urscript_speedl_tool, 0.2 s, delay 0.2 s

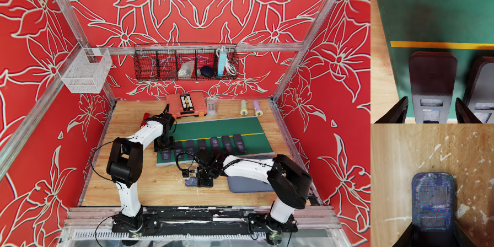R 51 844 280, -36 93 -2, 0 2 100, 47. L -124 813 438, 0 100 0, 99 0 11, 61. Camera 864, -2 79 61, 100 2 0

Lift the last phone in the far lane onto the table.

speedl(in_tool([0.001, 0.002, -0.001, -0.02, 0.02, -0.01]), a=5) # right
rq_move(70) # right
speedl(in_tool([-0.014, 0.019, -0.102, 0.00, -0.02, 0.00]), a=5) # left
rq_move(85) # left
